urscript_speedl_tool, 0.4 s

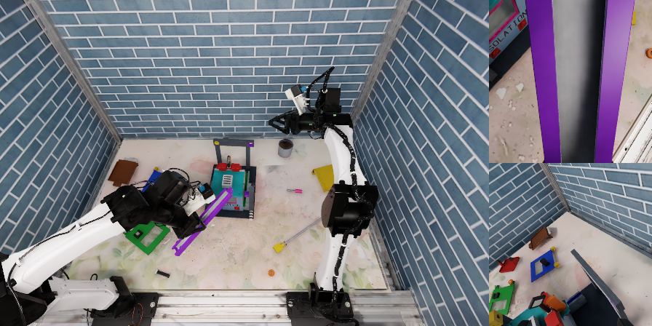R 98 539 618, -88 27 38, 47 42 78, 55. L -145 660 301, 47 87 18, 58 -15 -80, 30. Camera 875, -1 78 63, 100 2 0

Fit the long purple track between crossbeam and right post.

speedl(in_tool([0.051, -0.104, 0.038, 0.35, 0.07, 0.28]), a=5) # right
rq_move(106) # right
speedl(in_tool([0.039, -0.021, -0.051, -0.09, 0.31, -0.35]), a=5) # left
rq_move(255) # left
